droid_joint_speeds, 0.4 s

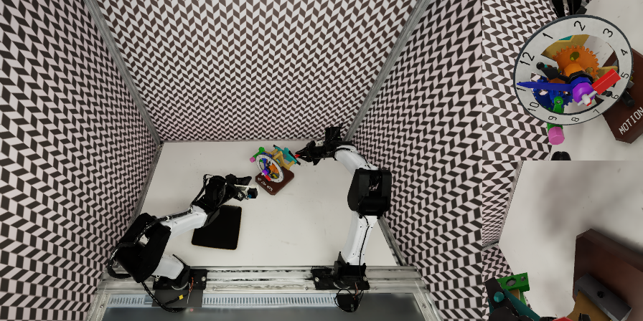R joints -3 119 97 -34 -42 51, 515 -216 136, 44 63 -64, -46 -45 -76, 16. L joints -33 82 35 36 13 63, 339 38 191, 67 -72 -19, -48 -22 -85, 0. Camera -120 56 881, 63 1 -78, 0 -100 -2

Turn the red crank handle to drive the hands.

[0.01, 0.01, -0.02, 0.04, 0.00, 0.01, 1.00, 0.00, 0.00, 0.00, 0.00, 0.00, 0.00, 1.00]
